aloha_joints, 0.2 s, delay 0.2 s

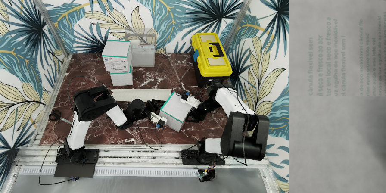R joints -8 72 43 -64 -27 -61, 182 -252 87, 1 46 -89, 79 -55 -27, 56. L joints -58 120 40 67 3 85, 254 -119 71, 47 -86 -22, -19 14 -97, 55. Camera -200 -34 832, 56 2 -83, 1 -100 -1
[-1.004, 2.087, 0.706, 1.170, 0.060, 1.488, 0.58, -0.138, 1.248, 0.756, -1.123, -0.468, -1.062, 0.59]

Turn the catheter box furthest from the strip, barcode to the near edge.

[-0.864, 2.208, 0.982, 0.887, 0.766, 1.671, 0.58, -0.064, 0.895, 0.572, -0.882, -0.443, -0.346, 0.58]
